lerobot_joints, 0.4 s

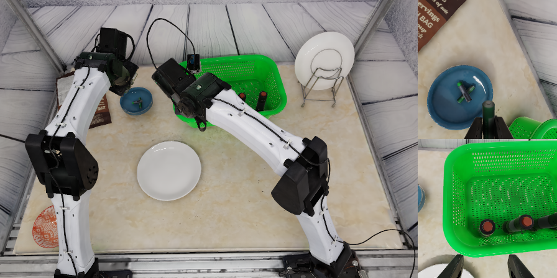R joints 43 127 128 -62 30 39, 444 -4 199, 65 -7 -75, -9 -100 2, 44. L joints -11 135 133 -54 -9 -66, 582 218 148, 57 5 -82, 70 -55 45, 9. Camera -24 -5 800, 49 -3 -87, -8 -100 -1
{"right_j1.pos": 43.5, "right_j2.pos": 127.0, "right_j3.pos": 127.5, "right_j4.pos": -61.8, "right_j5.pos": 29.7, "right_j6.pos": 39.4, "right_grip.pos": 51, "left_j1.pos": -11.4, "left_j2.pos": 135.3, "left_j3.pos": 132.5, "left_j4.pos": -54.2, "left_j5.pos": -8.6, "left_j6.pos": -66.3, "left_grip.pos": 11}

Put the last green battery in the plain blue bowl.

{"right_j1.pos": 43.5, "right_j2.pos": 127.0, "right_j3.pos": 127.5, "right_j4.pos": -61.8, "right_j5.pos": 29.7, "right_j6.pos": 39.4, "right_grip.pos": 51, "left_j1.pos": -11.4, "left_j2.pos": 136.3, "left_j3.pos": 133.5, "left_j4.pos": -55.0, "left_j5.pos": -8.8, "left_j6.pos": -66.4, "left_grip.pos": 0}
